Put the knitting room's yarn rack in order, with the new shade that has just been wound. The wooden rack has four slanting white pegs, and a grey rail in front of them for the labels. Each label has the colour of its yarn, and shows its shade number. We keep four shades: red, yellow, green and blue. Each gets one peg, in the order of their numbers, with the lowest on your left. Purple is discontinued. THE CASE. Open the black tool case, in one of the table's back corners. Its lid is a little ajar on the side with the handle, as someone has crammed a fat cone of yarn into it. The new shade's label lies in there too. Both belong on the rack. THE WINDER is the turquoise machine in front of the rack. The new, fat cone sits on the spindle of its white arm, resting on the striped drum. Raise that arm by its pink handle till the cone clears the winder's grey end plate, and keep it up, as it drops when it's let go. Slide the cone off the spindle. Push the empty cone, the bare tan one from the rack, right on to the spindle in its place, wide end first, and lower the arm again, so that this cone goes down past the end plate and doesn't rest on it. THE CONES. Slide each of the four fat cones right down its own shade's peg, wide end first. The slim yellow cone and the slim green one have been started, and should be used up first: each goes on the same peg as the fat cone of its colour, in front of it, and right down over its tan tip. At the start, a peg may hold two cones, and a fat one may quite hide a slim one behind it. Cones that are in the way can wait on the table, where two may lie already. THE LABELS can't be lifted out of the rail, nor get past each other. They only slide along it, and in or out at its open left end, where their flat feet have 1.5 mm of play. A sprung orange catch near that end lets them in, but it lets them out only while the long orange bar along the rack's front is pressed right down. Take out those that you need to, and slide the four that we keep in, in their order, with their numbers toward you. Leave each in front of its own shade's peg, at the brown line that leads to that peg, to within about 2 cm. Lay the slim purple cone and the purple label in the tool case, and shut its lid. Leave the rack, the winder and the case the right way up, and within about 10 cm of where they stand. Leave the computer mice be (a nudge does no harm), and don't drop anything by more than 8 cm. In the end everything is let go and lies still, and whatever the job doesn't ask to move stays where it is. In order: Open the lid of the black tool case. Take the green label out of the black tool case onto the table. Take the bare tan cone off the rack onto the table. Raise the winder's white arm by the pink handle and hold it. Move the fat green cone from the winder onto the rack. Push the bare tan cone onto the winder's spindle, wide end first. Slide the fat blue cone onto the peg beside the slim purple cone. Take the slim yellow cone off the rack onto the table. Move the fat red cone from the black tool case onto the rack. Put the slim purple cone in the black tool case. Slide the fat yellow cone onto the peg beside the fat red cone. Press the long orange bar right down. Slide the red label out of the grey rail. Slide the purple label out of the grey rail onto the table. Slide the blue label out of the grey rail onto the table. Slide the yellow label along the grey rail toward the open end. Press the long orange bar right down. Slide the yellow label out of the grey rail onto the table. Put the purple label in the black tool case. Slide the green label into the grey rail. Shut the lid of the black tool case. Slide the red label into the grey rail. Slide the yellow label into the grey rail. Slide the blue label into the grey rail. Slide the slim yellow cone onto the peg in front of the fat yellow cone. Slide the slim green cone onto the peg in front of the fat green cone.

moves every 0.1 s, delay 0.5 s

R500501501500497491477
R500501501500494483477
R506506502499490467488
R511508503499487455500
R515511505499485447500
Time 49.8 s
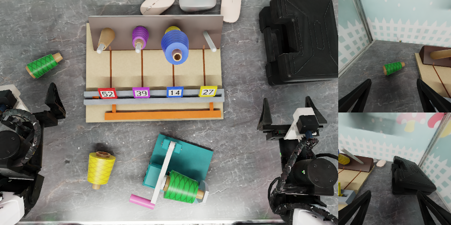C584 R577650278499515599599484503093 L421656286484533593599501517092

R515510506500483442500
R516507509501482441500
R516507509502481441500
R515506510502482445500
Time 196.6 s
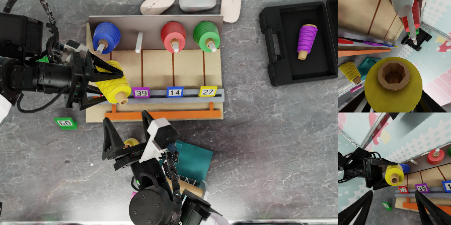C584 R482632266462513592576560523085 L475636284586552497545428553063

hold
hold
R499501504500499501500
R498501507
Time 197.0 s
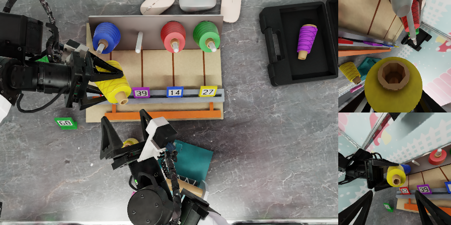C584 R481631266462512592576561524085 L475636284586552497545428553063

R495503517501498501500
R492504524
R490505529
R488505530
R490503522500498499500
R492502515
R496501505
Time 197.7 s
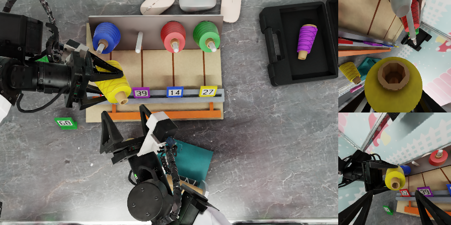C584 R480632272462511592575562523085 L475636284586552497545428553063

R497502501
R499504499500499497500
R499504499500500497500
R499504499500500497460
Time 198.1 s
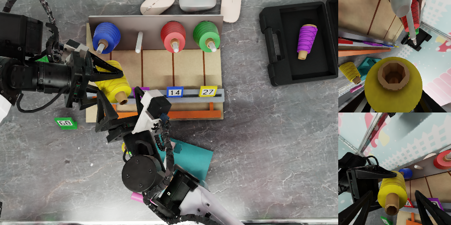C584 R477633280462510592574564523085 L475636284586552497545428553063

R499504499500500497460
R499502499500499497460
R499502499500499497460
R499502499500499497460
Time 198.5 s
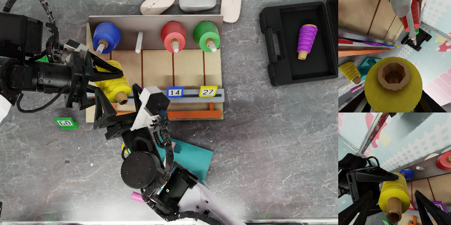C584 R477633281462510592573564524085 L475636284586552497545428553063

R499502499500500497460
R500502499
R500502500
R501503500
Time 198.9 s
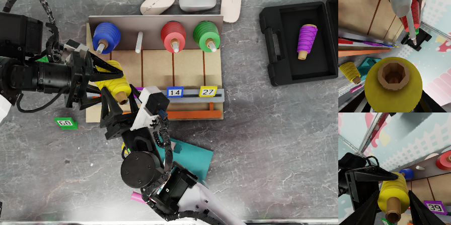C584 R477633281462510592574564524058 L475636284586552497545428553063

R500503500
R500503500
R500503500
R500503500
R500503500
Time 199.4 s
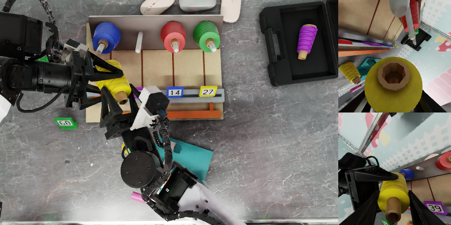C584 R477633281462510592574563524058 L475635285586551497545428553063

R500503500
R501503500
R500503500
R500503499
R500503499
R501503500 L499501499500500501522
R501503500 L499501499500500501522
R501503500 L499501499500500501519
R500494500500500506490 L501499499
R500488500501500510490 L501497498
R500487500501500510490 L501497498
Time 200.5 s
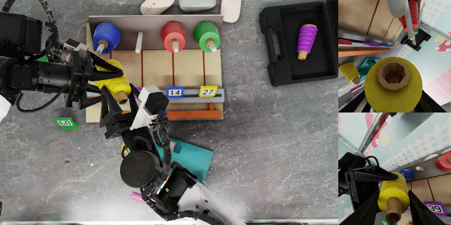C584 R477633281462511592575562524058 L475635285586551497545428552064

R500487500502501509490 L501497499
R500489499502501508490 L502497499
R501491499502501506490 L498496497499501498500
R502494500501501503490 L495494495
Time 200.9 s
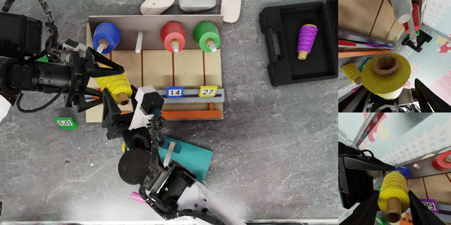C584 R477637281462516591580555524058 L474636285584553498546429553083

R502496500 L487489493499502498500
R502496500 L479484494
R501497500 L471479498502502499500
R501497500 L467479500503502500500
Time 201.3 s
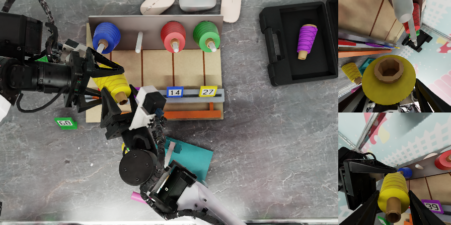C584 R477635281461512591575561524058 L474636285584553497546429553083

R504502501498500491490 L472488502512506507500
R507509502495500481490 L478500503519510514500
R512507505492499467490 L481509505528515523500
R516503509490497457490 L480508508537519529500
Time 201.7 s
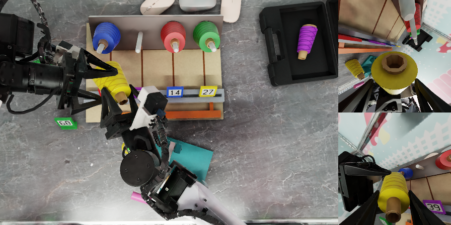C584 R477635281461512591575562524058 L469633284585553497546429554083

R521495513488496452490 L478503511543521533500
R525494512486494448490 L478497513546522535500
R524498510484492448490 L477494516547522536500
R523503507482490448490 L476497518546521538500
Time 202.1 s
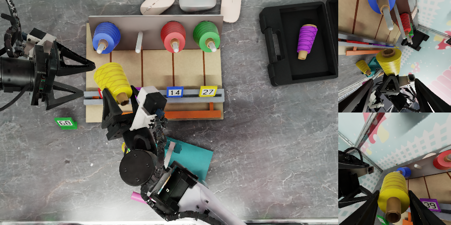C584 R478637281463519591582553522058 L460628285579561503555426539083

R519509506482491454490 L476501518543519539500
R514518507483491460490 L476500520541517539500
R508530506485493469490 L479498520536514535500
R505533505487495477490 L482495519531512530500
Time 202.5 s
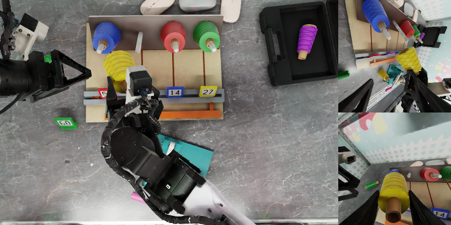C584 R482627287473537589596519521058 L456625286559579517580441499083

R503528502490496485490 L487496516523508522500
R502520501493497490490 L492498512516505515500
R501516500495498493490 L495500511510503509500
R500513501496498495490 L498500510507502506500
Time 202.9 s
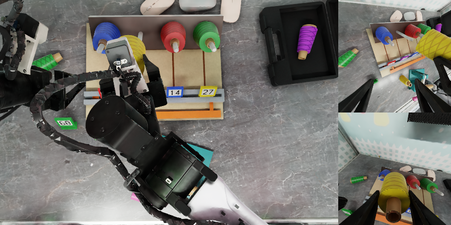C584 R485620292482550585596490527058 L451625285535586538592478467083

R499512502496499495490 L499500510506501504500
R499512502496499496490 L499500509505500503500
R500511502497499496490 L500500508504500503500
R501510500497499497490 L500500508504500503500
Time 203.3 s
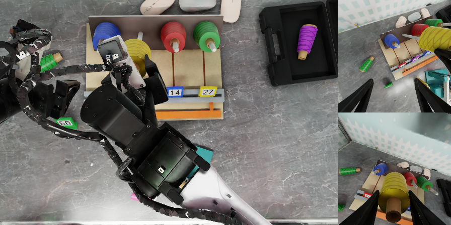C584 R486624292485556582594482529058 L449624285524584548591498459083

R501506500 L500500506503500502500
R500502500 L500501505
L500501503
hold
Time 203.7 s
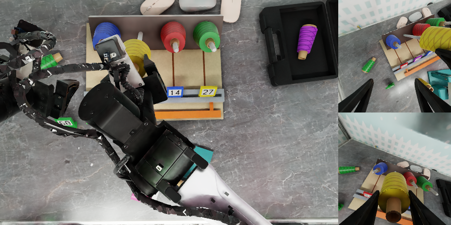C584 R486626292486558581593481530058 L449624286522584550591501458083

hold
L500502500
hold
hold
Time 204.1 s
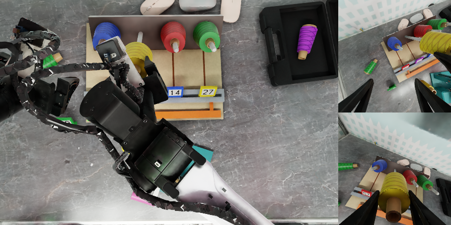C584 R486628292487560579593479531058 L449624288521583552591504458083

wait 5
R499501502
R498502504501500501490
R499506507
R499508509
R500509509
R500510507
R499508503
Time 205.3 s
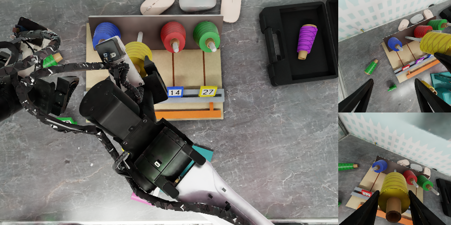C584 R486628292487560579593479531058 L449624288521583553591504458083

R499507501
R500508499
R500508499
R500509499
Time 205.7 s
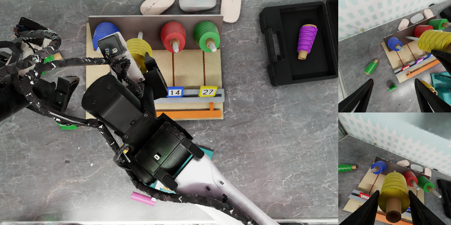C584 R486629295487559580593480530058 L449624288521583552591504458083

R500508499
R499509502
R498508506500499500490
R497513514
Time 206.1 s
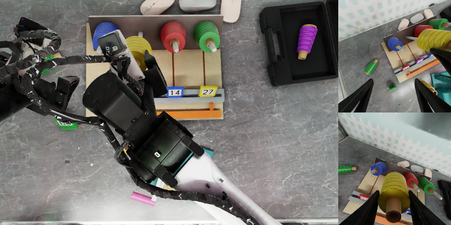C584 R486629296486558580593481530058 L449624288521583552591504458083

R497519521501499501490
R497528529
R497533535
R496536537
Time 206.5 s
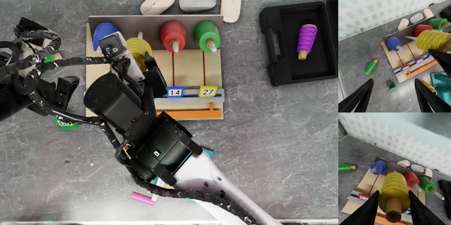C584 R486631296486559580593480531057 L449624288521583552591504458083

R495537536
R496531530
R496526524500498500490
R497518516
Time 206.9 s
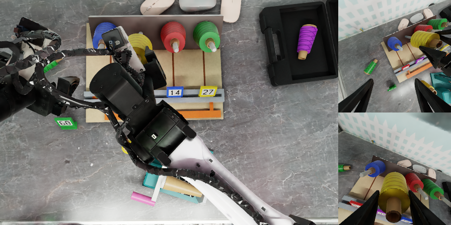C584 R486641304487559580593479530057 L449624288521583552591504458083

R497513511499499499490
R498506505
R497502502
R497500500
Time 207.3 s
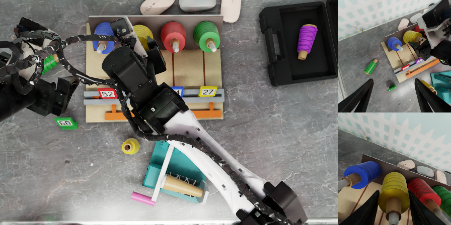C584 R486653315486558580593480530058 L449624288521583552591504458083

R498500500
R498500500
R497500500
R498500500
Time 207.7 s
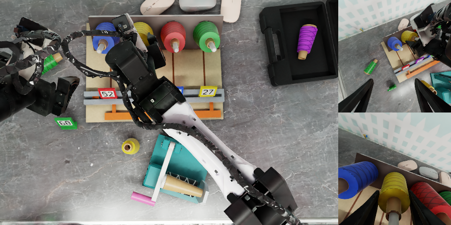C584 R486657317487559580593480531058 L449624288521583552591504458083

hold
hold
hold
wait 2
R499500500500500501534
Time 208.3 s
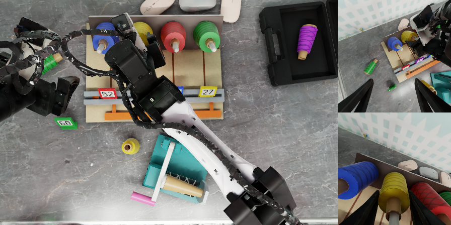C584 R486657317487559580593479531057 L449624288521583552591504458083

R499500500500500501534
R499500500500500500528
hold
hold
hold
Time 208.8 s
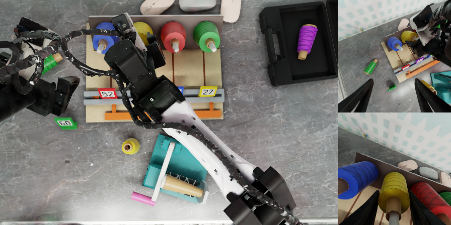C584 R486657317487559579593479531062 L449624288521583552591504458083

hold
hold
R502499497 L501504503503495500485
R503497494 L501508505506489501485
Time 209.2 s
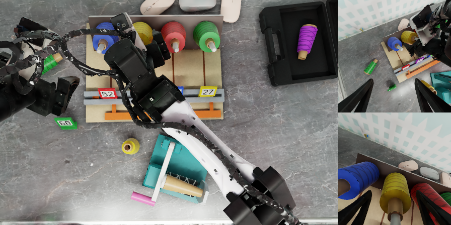C584 R485657318486559579593480532090 L449624288521583552591504458083

R505492486500502500500 L509523499510480500491
R508487478 L515531492514473499500
R510478465 L523535485520469495500
R508464458 L526534487526465492500
R516452447501500502460 L525534491527467489500
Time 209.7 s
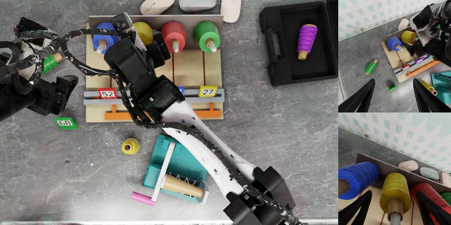C584 R485657318486559579593480532090 L449626288519583553592504460069

R526449439500499504460 L523531497527470486500
R544463435490498506460 L513521509523476487500
R554478435481496509460 L507517517518482490500
R558494440473493515460 L500511520511487494500
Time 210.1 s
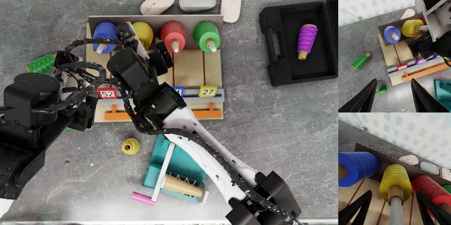C584 R488659310488563577592478532090 L459645278507580559597509477068

R565506444469493518479 L495509516507491497500
R565515451471494522500 L493504511505493498500
R560520453474494524500 L493501507504495499500
R553531461482495521500 L492499504504495500500
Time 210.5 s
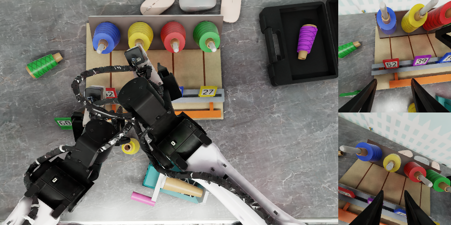C584 R497646291482566573591483537021 L467659275500570571600505495068

R548537469490496516500 L492500503503495500500
R529540478496496510500 L492501502503495500500
R514536488501496506500 L491501502502495501500
R501523495503496504500 L492502501502496501500
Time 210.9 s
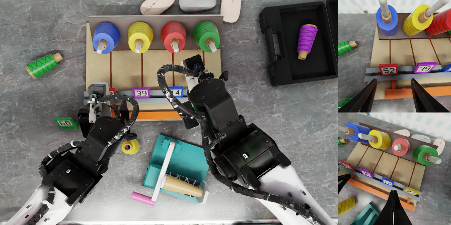C584 R523649281470579554593510537000 L468661278499568574600503499068

R497519497502496503500 L494502500501497501500
R497511497501497502500 L496502499
R498505496501498502500
R498501495
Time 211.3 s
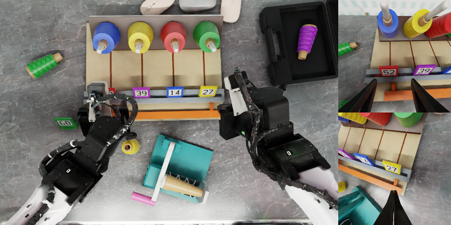C584 R540665273464583543592523531000 L467661279498566575600502500068

R499501494
R499501493
R499502493
R499500494
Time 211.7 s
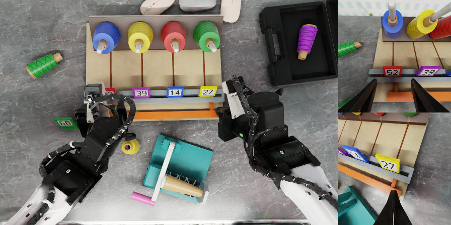C584 R539669273463582544591524533000 L466661279496565576600503503068

R499498497
R500496500
R500495500
R500496501
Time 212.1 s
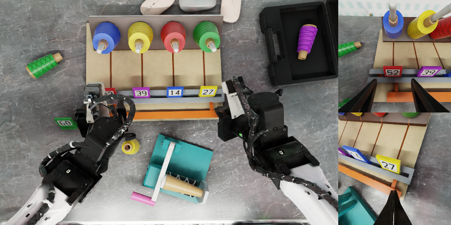C584 R539670272462582543591524534000 L466661279496565576600503503068

R500498500
hold
hold
hold
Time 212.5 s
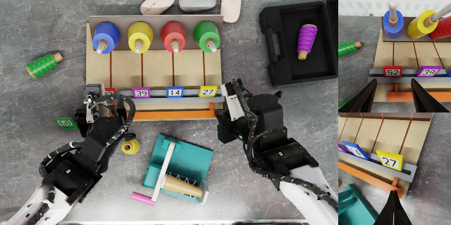C584 R539670272461581543590525535000 L466661279495565576600503503068

hold
R500503501 L501501503
R500506503501500500500 L501501505500501499500
R500513502 L501506511
R500519502 L502509517
R501523500 L504512520
R501523498498500499500 L506510522502503499500
R500516499 L508503520503503498500
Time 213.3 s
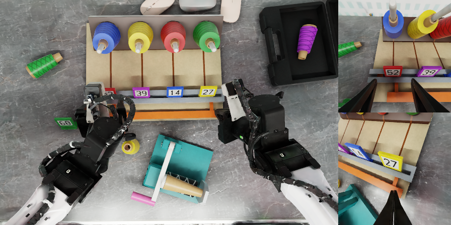C584 R538670272460581544590525535000 L465662279495565575600503504068

R500512500 L508498517503502498500
R501513497496500499500 L509493513503502498500
R502514496495500499500 L509491512503502498500
R502514495495500499500 L506491511503503498483
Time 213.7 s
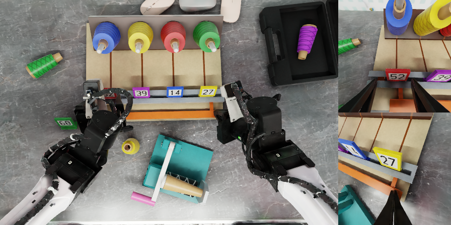C584 R539674271460580545590525535000 L463668282493568573600505505068

R502514495495500498500 L503492511504504498483
R502511495496500498500 L492492510503503498491
R502508495496500499500 L484494507503504499500
R502507495497500499500 L478495503502504499500
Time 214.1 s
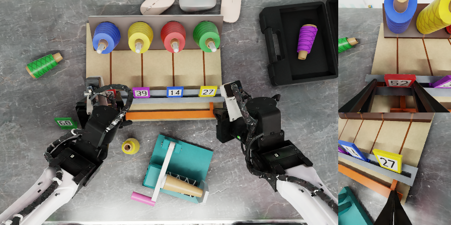C584 R538674273459579546590525536000 L463670284493568573600505505068

R502507495497500499500 L477491501502504499500
R502506495497500499500 L478492502502504500500
R502506495497500499500 L479492503502504500500
R501506496497500499500 L484493504502503500500
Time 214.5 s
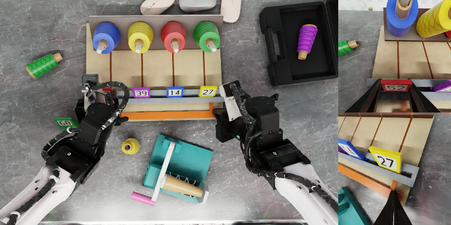C584 R538675273459579545590525536000 L460670286494567574600503504052

R501505497 L488493504
R501505497 L496493503502503500500
R502505496 L500493501502503500500
R502505496 L502493501502502500500
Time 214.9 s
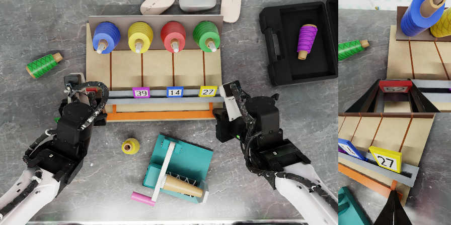C584 R538675273459579545590526536000 L451670286494567574600503505052

R502505496 L502493501
R502505496 L502493501
R502505496 L502493501
R502505496 L503493501502502499460
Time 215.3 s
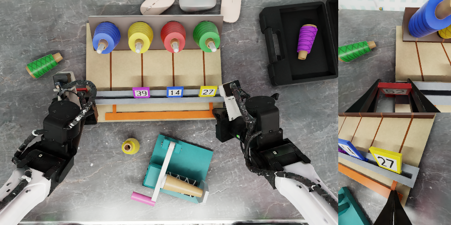C584 R538675273459579545590526536000 L446670287494567574600503505052

R502505496 L502494501501502499460
R502505496 L502496501501501499460
R502505496 L502496502501501499460
R502505496 L501496502501500499460
R502505496 L497496501501499501490
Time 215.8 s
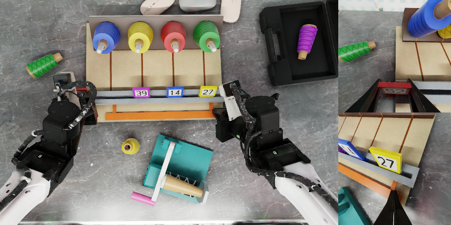C584 R538675273459579545590526536000 L446669286495566575600504504045

R502505496 L493496501501498502490
R502505496 L486496501501495504490
R502505496 L478496501501493506490
R502505496 L472496501501491507490
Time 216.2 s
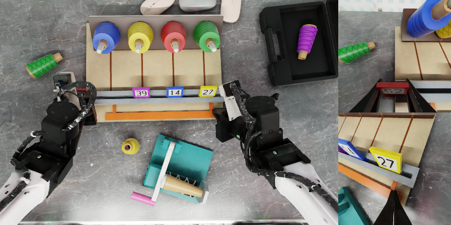C584 R538675273459579545590526536000 L447669286495566575600504503045

R502505496 L467495501501489508490
R502505496 L471495502502490508490
R502505496 L478496502502492506490
R502505496 L487501500500495505490
R502505496 L491504499499496504490
R502505496 L493504499499497503490
